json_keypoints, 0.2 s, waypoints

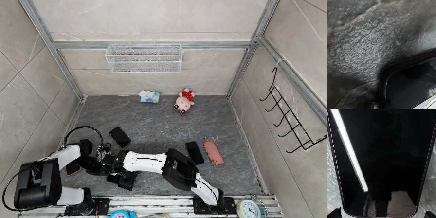R 120 105 29, -1 -1 -100, 96 -27 -1, 78. L 152 249 17, -14 -48 -87, -21 -84 50, 13. Camera -117 -57 888, 64 -1 -77, -1 -100 0
{"right": {"points": [120.9, 105.4, 149.4, 72.5, 117.6, 29.7, 167.0, 91.5, 29.0]}, "left": {"points": [168.4, 306.6, 120.9, 148.3, 235.0, 25.3, 155.2, 262.6, 8.8]}}

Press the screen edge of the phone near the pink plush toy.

{"right": {"points": [120.9, 105.5, 149.6, 72.3, 117.9, 30.0, 167.4, 91.7, 29.3]}, "left": {"points": [168.9, 307.5, 120.0, 147.9, 236.4, 24.2, 154.7, 264.2, 7.8]}}
